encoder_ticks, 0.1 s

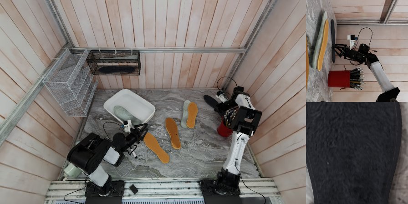R joints -23 147 126 -52 -19 -47, 532 -477 15, 37 19 -91, 44 -90 -1, 89. L joints -26 95 11 84 22 -90, 291 90 153, 67 -74 -1, 2 0 100, 55. Camera -122 49 892, 64 0 -77, -1 -100 0
1785,3719,3478,1452,1833,1513,89,1751,3129,2171,2998,2297,1023,55

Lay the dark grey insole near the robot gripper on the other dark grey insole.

1787,3731,3452,1464,1836,1517,89,1751,3129,2171,2998,2297,1023,55
